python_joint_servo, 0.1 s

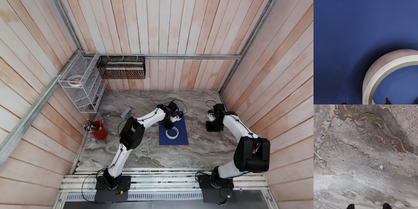R joints -5 89 62 -53 -1 -4, 302 -328 85, 17 0 -99, 0 -100 0, 29. L joints -43 132 110 -56 6 21, 353 -46 42, 9 -21 -97, -90 -43 1, 37. Camera -115 51 892, 63 -1 -78, -1 -100 0
right.servo_j([-0.086, 1.551, 1.087, -0.929, -0.015, -0.078])
right.gripper.move(0.029)
left.servo_j([-0.742, 2.298, 1.923, -0.979, 0.104, 0.364])
left.gripper.move(0.037)

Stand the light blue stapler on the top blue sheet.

right.gripper.move(0.031)
left.servo_j([-0.587, 2.094, 1.755, -0.938, 0.130, 0.410])
left.gripper.move(0.042)
